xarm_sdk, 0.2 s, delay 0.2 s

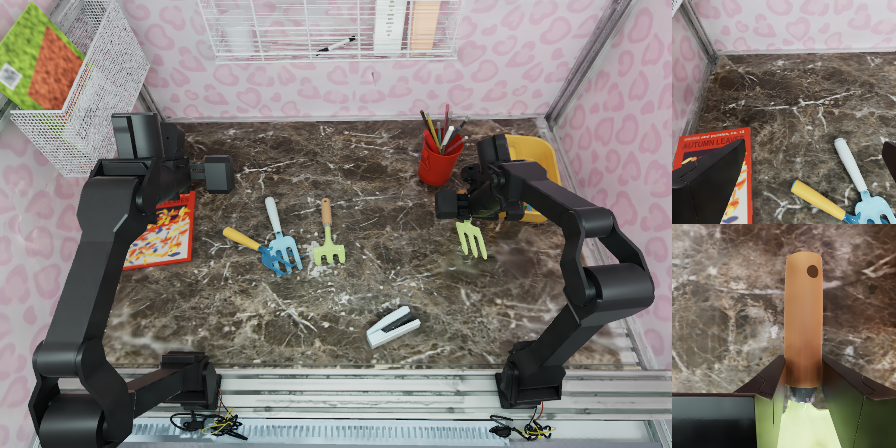R 377 -267 51, 31 6 -95, -1 -100 -7, 18. L 347 300 272, 76 0 -65, -1 -100 -2, 85. Camera -105 23 813, 52 2 -86, 0 -100 -2
right.set_servo_cartesian([377.3, -266.5, 51.4, -175.9, -17.9, -1.7])
right.set_gripper_position(176)
left.set_servo_cartesian([346.7, 299.8, 272.3, -178.6, -49.1, -1.7])
left.set_gripper_position(844)

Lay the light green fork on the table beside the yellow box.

right.set_servo_cartesian([377.6, -266.7, 21.6, -175.5, -17.7, -1.8])
right.set_gripper_position(0)
